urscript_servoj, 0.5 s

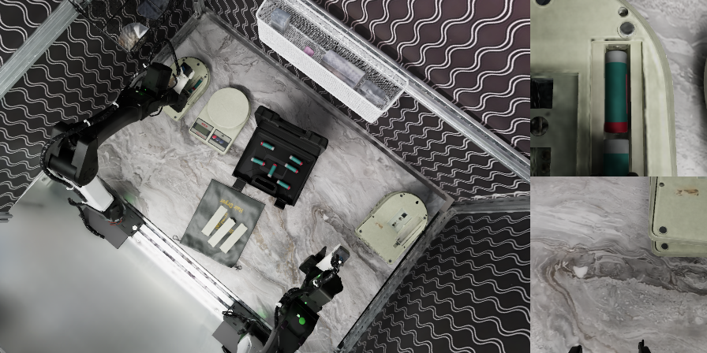R joints -3 68 46 -23 -2 -2, 344 -315 152, 71 0 -71, 1 -100 0, 30. L joints 11 111 70 -17 7 10, 463 381 48, 54 0 -84, 1 -100 0, 13. Camera 309 -103 1096, 10 8 -99, 64 -77 0
servoj([-0.0527, 1.1863, 0.8013, -0.3971, -0.0338, -0.0374]) # right
rq_move(174) # right
servoj([0.1958, 1.9428, 1.2296, -0.2947, 0.1210, 0.1660]) # left
rq_move(218) # left

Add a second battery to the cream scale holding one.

rq_move(176) # right
servoj([0.1922, 1.9529, 1.2558, -0.3134, 0.1087, 0.1597]) # left
rq_move(177) # left
